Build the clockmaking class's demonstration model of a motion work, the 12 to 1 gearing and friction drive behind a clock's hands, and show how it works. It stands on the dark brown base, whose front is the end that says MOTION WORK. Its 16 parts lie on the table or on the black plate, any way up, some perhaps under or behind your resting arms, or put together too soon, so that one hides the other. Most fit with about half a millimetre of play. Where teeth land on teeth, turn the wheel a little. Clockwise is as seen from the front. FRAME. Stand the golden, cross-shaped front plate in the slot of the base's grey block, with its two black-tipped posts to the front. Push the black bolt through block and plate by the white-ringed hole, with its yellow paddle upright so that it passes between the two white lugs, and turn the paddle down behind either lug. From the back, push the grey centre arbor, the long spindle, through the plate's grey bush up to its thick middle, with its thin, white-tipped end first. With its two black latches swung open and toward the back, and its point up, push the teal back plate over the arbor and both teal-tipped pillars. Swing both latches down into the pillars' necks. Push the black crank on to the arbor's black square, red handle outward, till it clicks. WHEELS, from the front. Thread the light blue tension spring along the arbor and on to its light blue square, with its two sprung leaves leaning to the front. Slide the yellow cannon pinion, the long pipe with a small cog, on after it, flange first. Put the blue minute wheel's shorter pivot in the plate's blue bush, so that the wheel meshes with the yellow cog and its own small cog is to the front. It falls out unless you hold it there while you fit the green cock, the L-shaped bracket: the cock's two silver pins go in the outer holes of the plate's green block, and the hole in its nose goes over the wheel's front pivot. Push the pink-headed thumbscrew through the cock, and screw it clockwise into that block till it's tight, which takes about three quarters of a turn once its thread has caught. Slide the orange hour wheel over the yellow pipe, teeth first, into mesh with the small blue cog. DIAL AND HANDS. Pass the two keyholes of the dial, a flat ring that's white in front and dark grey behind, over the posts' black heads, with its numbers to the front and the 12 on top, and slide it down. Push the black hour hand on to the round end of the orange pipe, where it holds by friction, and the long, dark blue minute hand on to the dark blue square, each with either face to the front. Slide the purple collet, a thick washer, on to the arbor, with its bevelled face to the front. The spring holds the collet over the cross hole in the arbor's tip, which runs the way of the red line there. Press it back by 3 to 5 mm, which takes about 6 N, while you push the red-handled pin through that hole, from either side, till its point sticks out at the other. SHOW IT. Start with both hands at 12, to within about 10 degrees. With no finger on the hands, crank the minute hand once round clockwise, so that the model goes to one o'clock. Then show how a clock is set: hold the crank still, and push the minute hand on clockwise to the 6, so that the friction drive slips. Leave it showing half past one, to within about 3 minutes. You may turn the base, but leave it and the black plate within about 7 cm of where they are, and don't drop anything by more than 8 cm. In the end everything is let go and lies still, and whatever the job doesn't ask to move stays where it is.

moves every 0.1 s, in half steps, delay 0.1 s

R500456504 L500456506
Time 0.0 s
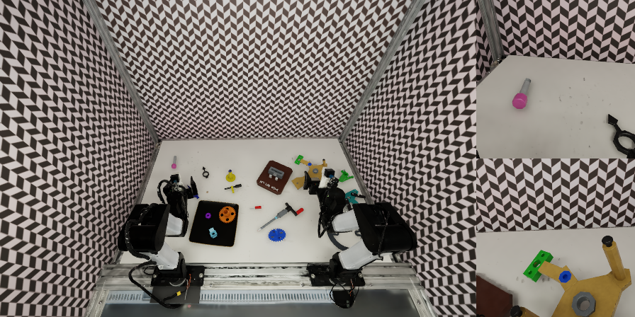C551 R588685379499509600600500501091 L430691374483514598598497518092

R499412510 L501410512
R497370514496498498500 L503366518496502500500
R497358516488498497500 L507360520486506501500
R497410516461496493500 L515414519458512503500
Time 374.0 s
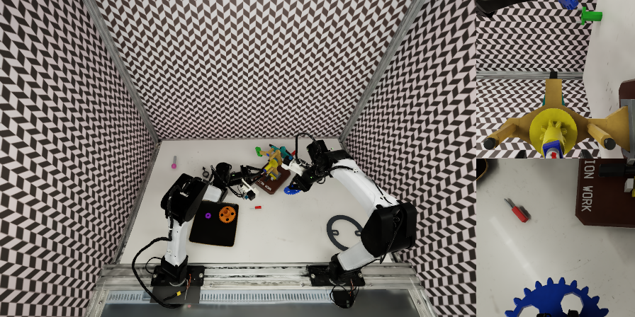C551 R554679357451587508557525579011 L524680378597502525499600494033

hold
hold
hold
hold
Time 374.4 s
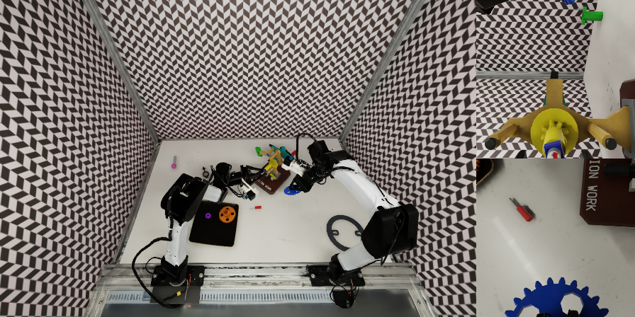C551 R554679357450586508556525579011 L524680378597502525499600494033

hold
R502502500498502498490
R506500496496502496490
R508498493494502496490
R506498496496502496490
R504496500
R502496504
R502496506
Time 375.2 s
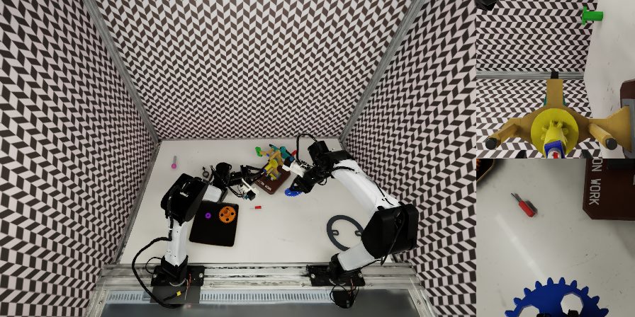C551 R554679356450587506556527578011 L524680378597502525499600495033

R502494506
R502494506
R502494506
R503496508
R502498506
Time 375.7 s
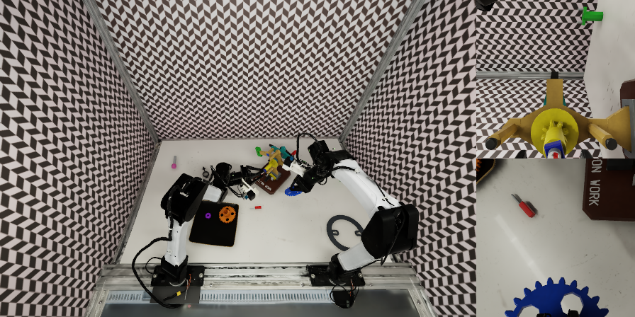C551 R554678356450587507556526578011 L524680378597502525499600495033

R502502504
R502504502
R502504500
hold
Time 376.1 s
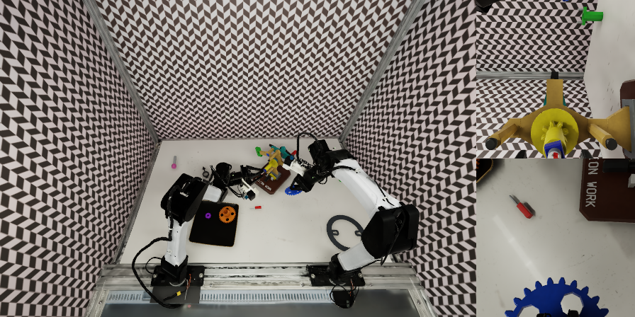C551 R555678356451587507557525578011 L524680378597502525499600495033

hold
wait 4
R500462524
R502424550
R476436564
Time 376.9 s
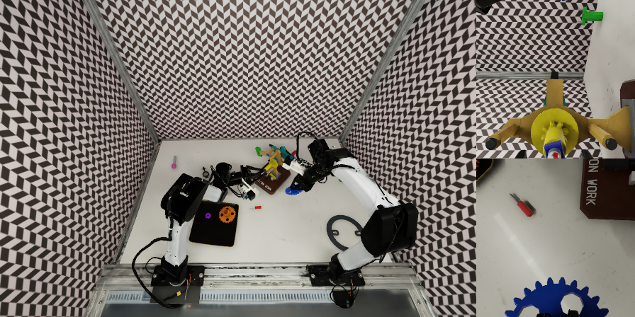C551 R554676358452587506557526578011 L524680378597502525499600495033

R456472553
R440512534494498498490
R445520520492498497490
R440518524
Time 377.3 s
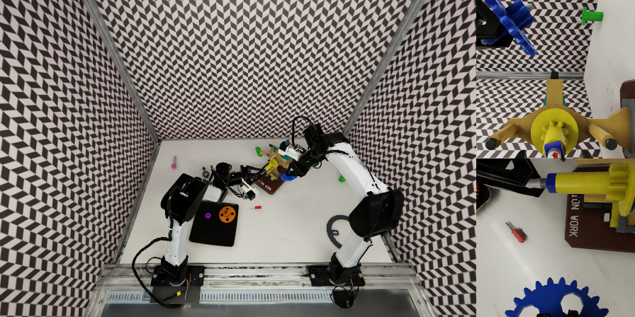C551 R548671369452587506557526578011 L524680378597502525499600494033

R434514531
R420518538
R434518535
R432522531504502504490
